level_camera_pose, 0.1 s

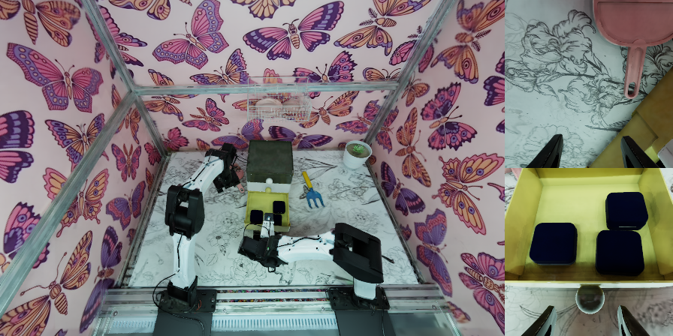R 44 843 334, 3 69 73, 100 3 -7, 57. L -124 802 534, 3 99 12, 89 -8 46, 52. Camera 898, -1 78 63, 100 2 0
R511711334503569573600503493057 L469701383503599512589492546052

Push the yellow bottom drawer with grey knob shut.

R511713333505569572600500493056 L469701392505599511587490547050
